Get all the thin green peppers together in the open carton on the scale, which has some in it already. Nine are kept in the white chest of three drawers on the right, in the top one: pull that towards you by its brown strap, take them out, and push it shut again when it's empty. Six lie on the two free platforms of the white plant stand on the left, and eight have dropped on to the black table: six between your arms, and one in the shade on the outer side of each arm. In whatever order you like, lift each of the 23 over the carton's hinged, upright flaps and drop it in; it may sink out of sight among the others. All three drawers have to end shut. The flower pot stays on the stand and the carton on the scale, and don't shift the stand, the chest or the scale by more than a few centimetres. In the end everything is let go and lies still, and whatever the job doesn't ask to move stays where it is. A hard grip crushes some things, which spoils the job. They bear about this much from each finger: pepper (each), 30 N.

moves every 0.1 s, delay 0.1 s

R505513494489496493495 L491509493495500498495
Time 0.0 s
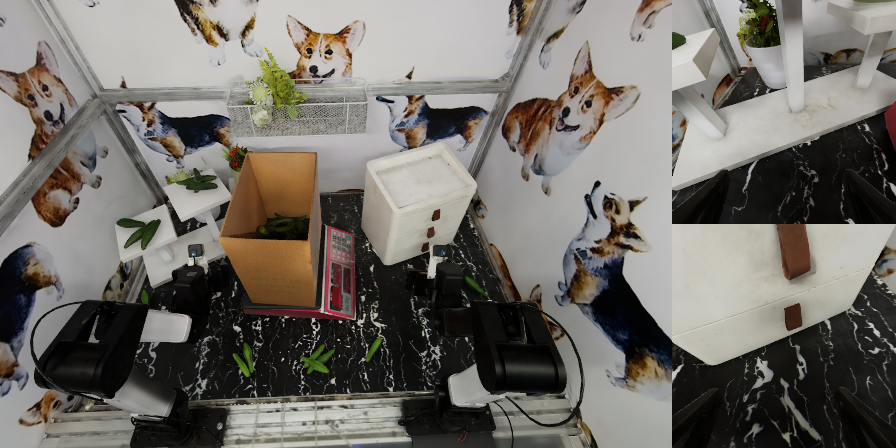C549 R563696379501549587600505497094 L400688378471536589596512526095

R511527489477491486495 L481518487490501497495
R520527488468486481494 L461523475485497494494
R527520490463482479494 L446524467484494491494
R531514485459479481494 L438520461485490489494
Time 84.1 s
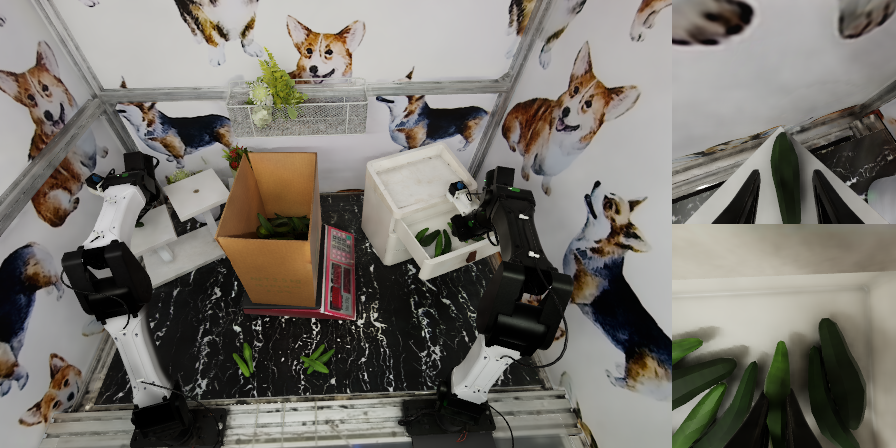C549 R579665391489589544594495534013 L345663398428567518524500597045

R455409483516498492500 L492519507502502499500
R445412490520493495500 L495514506501502499500
R437424497521489499500 L498514504
R433433501521486501500 L500515503
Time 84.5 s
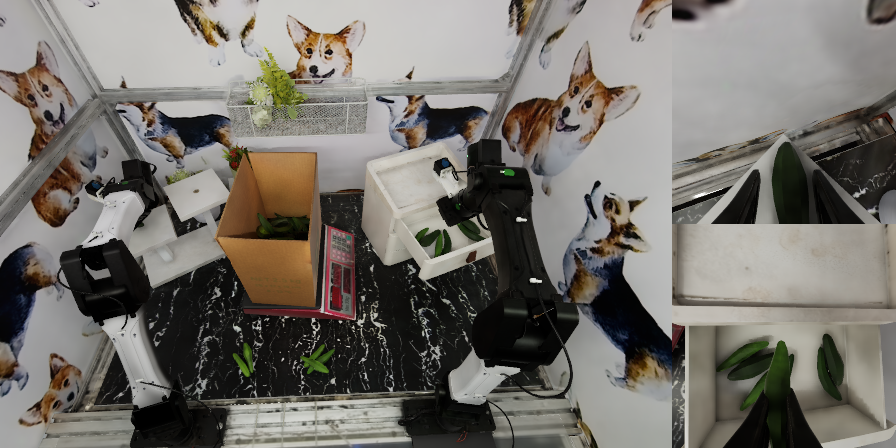C549 R564640387494584553591482538013 L342667398428567518523499597045

R430436504523485503500 L500514502499502498495
R429434505525484505500 L500510503500502498495
R428429506527485507500 L500508503500502499494
R427425507529485509500 L500508503500502499494
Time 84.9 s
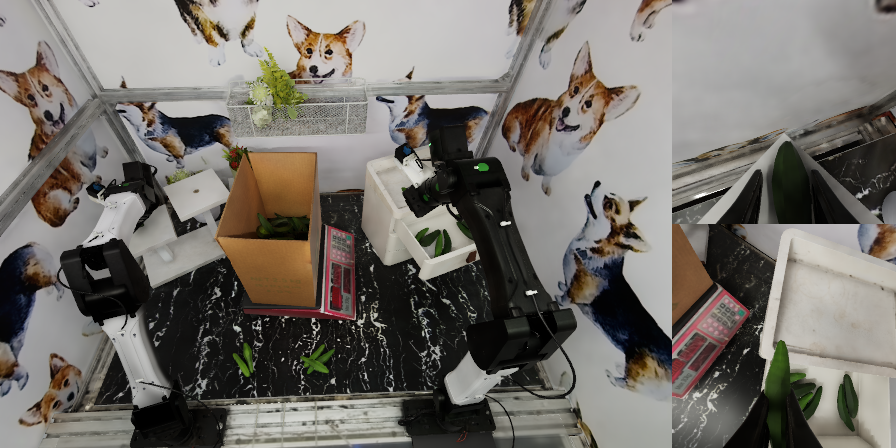C549 R540628386481577561582477553013 L342669398428567518523499597040

R426425509530486511500 L501509503499502499494
R425429510528486513500 L501506502500502499494
R424434512527488515500 L500504502500501499494
R423434511526489517500 L500504501500501499494
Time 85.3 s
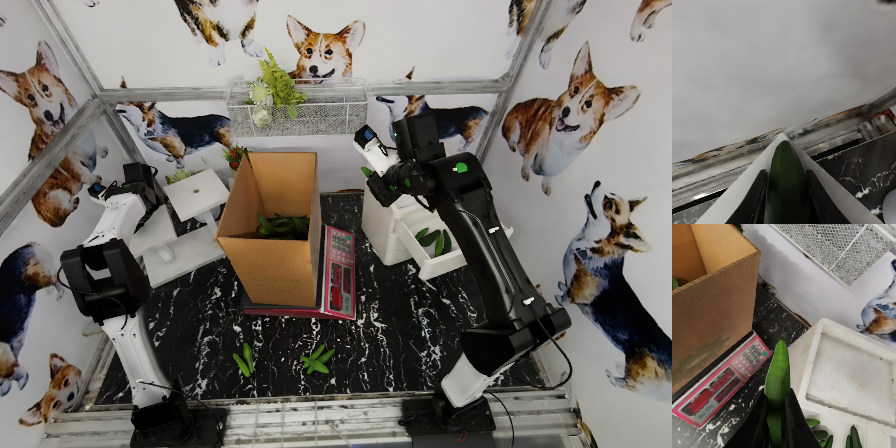C549 R515612385464561570572471563013 L342670398428567519525499597032

R423434508525491519500 L500501501500500499494
R423431506525492522500 L500501500500500500494
R424441503520495523500 L500500500500500500494
R424452502515497523500 L500501500499500500494
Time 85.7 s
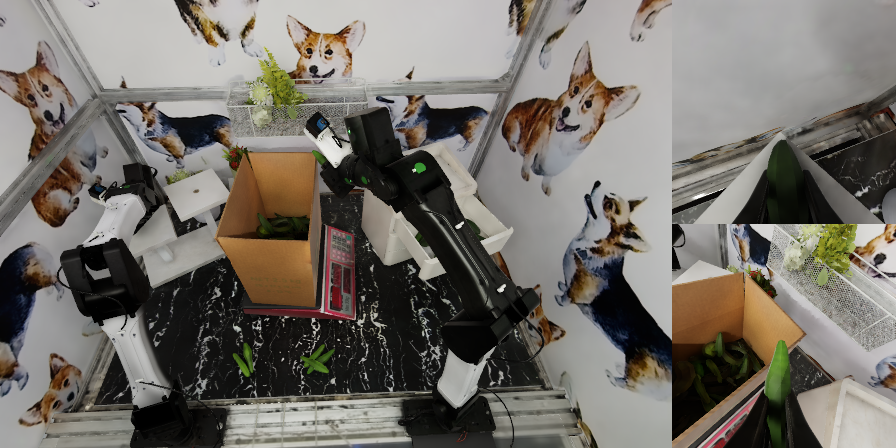C549 R489603385448546572567469568013 L342671398429568519525499597026

R435472502508500520500 L500501500499500500494
R446488503503502517500 L500501500499500500495
R465495504501503513500 L500501500499500500507
R476492504502502510500
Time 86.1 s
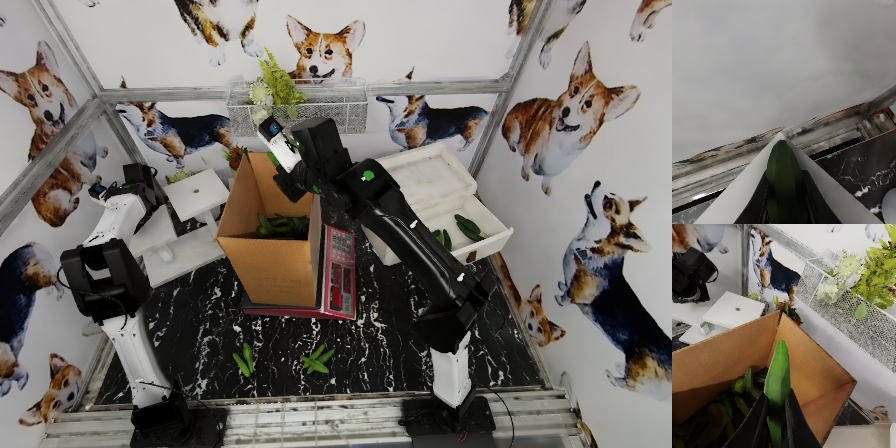C549 R467605384441541570566475570013 L342671399429568519525499597025

R488480503504502510500
R494472502506501511500
R497468501507501511500
R498468500507501510500
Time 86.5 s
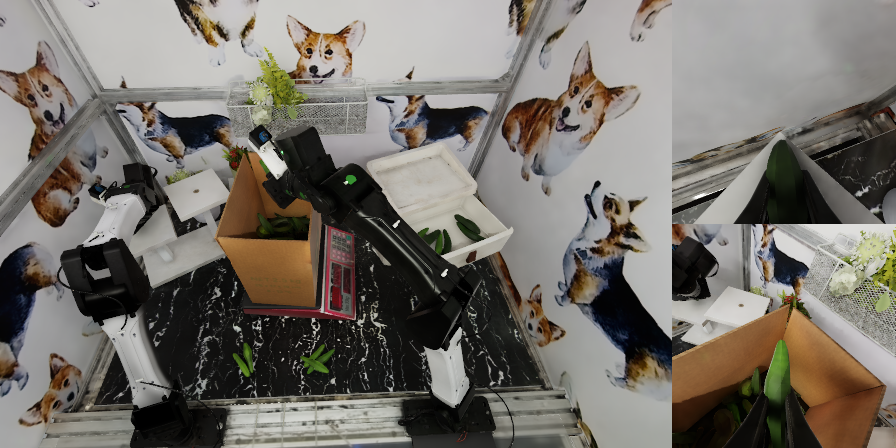C549 R463610384443544569567477570013 L342671399429568519525499597025

R498468500507501510500
R498468500507500510500
R498471500507500509500
R498475500506500508500
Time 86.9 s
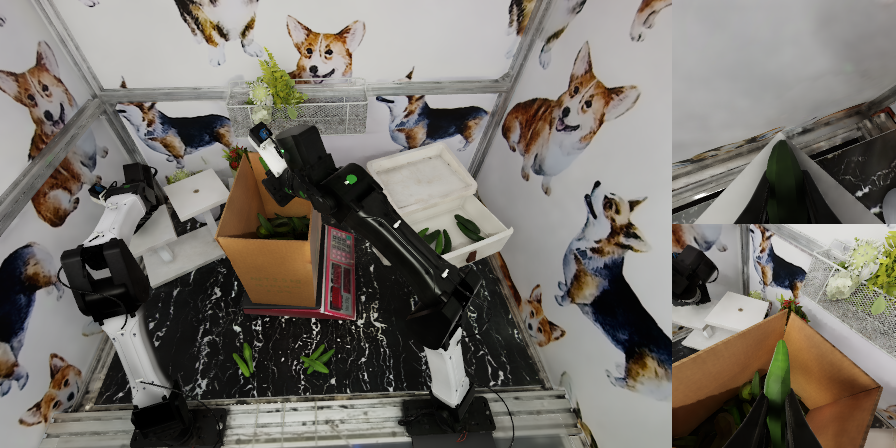C549 R462607385442540570569479569013 L342671399429568519525499597025

R500480499505500506500
R501484498504500504500
R502489497502499502500
R503493497
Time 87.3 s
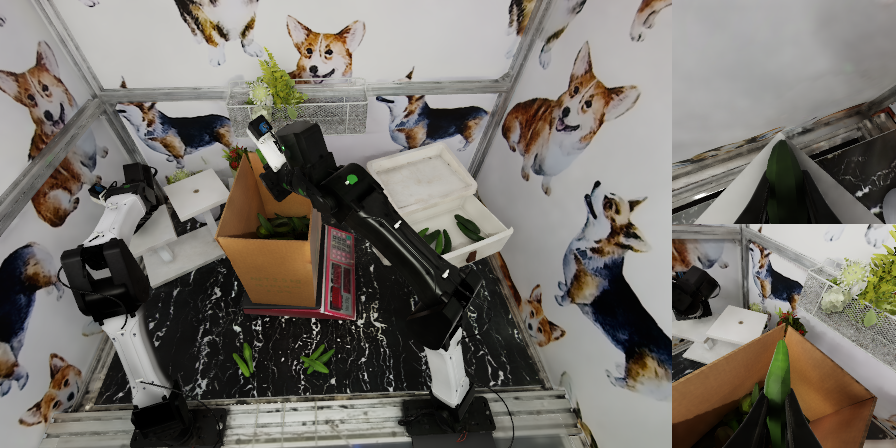C549 R461604385440535572570479568013 L342671399429568519525499597025

R502497498
hold
R501502499
R501504499
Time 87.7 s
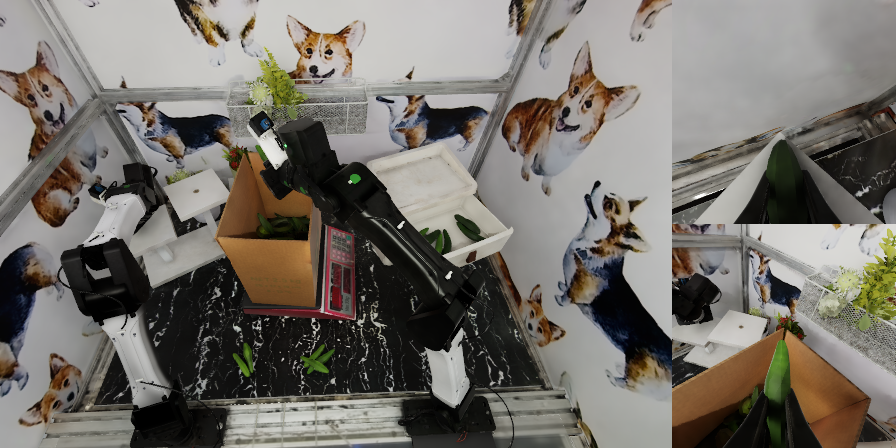C549 R462601385439533572570480568013 L342671399429568519525499597025

R501504500
R501504500
R501504500
R501503500
hold
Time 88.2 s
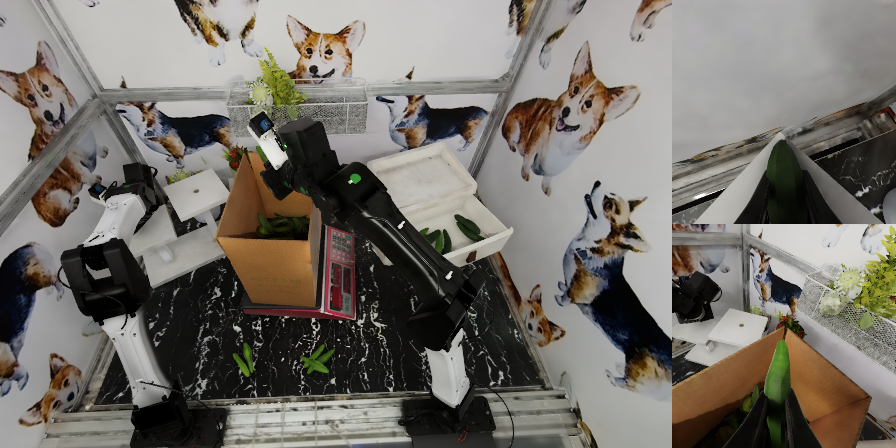C549 R462602384439534572570480569013 L342671399429568519525499597025

hold
hold
R500501501500501500527 L508493495494508498500
R500500501500501500527 L515487491489516496500
R513507499491504504516 L530470484483527496500
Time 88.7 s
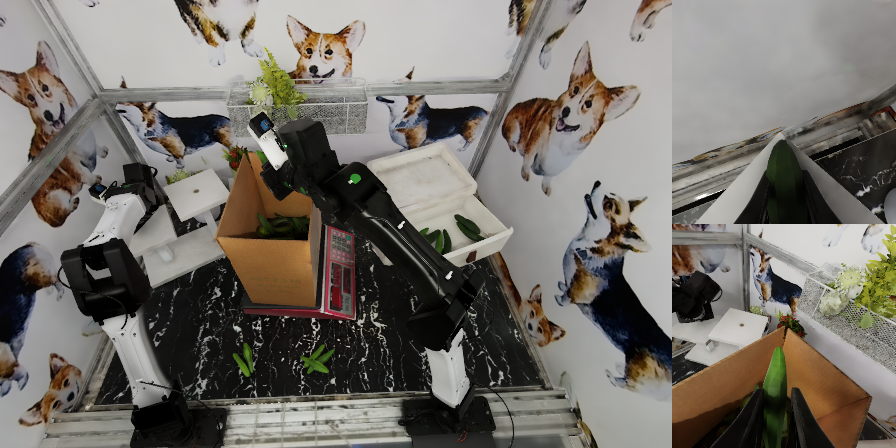C549 R462602384439534572570480569031 L342670399429568519527502596025

R526513497482508508500 L545454479480536494500
R548516495473515513500 L560437478486538494500
R565516497468521516500 L569424483496536495500
R577521497466526517500 L576418490505533494500
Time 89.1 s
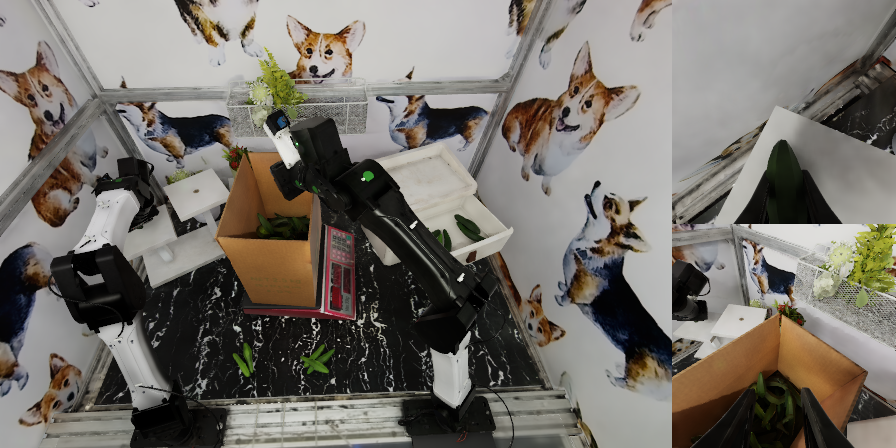C549 R471603383442541571576494565039 L352663394440576524554517583025

R580527496465529516500 L576418493511530493500
R578540494464530513500 L575423493514527492500
R575548494465530510500 L575427491515526491500
R572558494465531507495 L577427490517526491500
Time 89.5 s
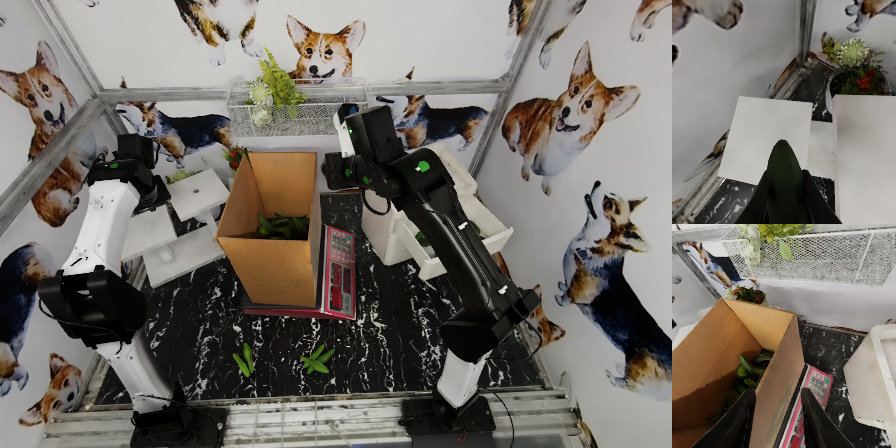C549 R498606384457554573590522537039 L374642394454576545576508564025

R570560493465532506495 L578425490519527490500
R569559492467534506494 L578424487521527489500
R569558490468535506494 L578424485522528489500
R569558488470536506494 L579426482522529489500
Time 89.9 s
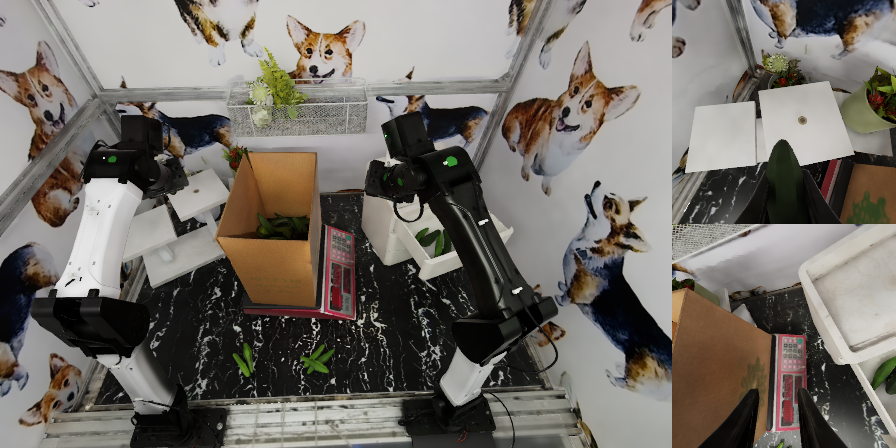C549 R522620384477574564594533496032 L397624395474571566590493543025

R568557487471537506500 L581427481522530489500
R565556487473537505500 L584433480520532490500
R562555488474536504500 L586437479519534491500
R552554490476531503500 L587452478516535494500
